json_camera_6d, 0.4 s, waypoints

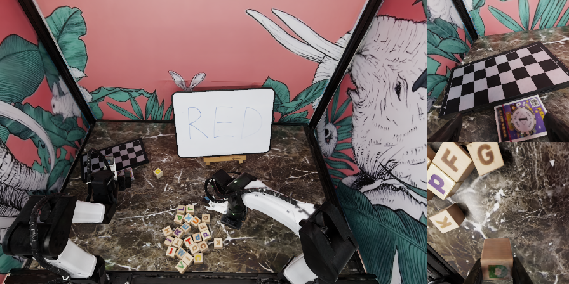R 70 279 821, -2 64 77, 40 -70 59, 29. L -409 123 939, -30 -42 86, 94 -1 33, 93. Camera 893, 2 -64 -77
{"right": {"position": [0.070, 0.279, 0.821], "rotation": [-0.915, -0.321, 0.244, 0.403, -0.702, 0.587], "gripper": 0.029}, "left": {"position": [-0.409, 0.123, 0.939], "rotation": [0.128, -0.908, -0.400, 0.944, -0.012, 0.330], "gripper": 0.093}}

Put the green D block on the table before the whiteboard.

{"right": {"position": [0.152, 0.229, 0.895], "rotation": [-0.992, -0.093, 0.083, 0.125, -0.753, 0.647], "gripper": 0.000}, "left": {"position": [-0.409, 0.123, 0.939], "rotation": [0.128, -0.908, -0.400, 0.944, -0.012, 0.330], "gripper": 0.093}}
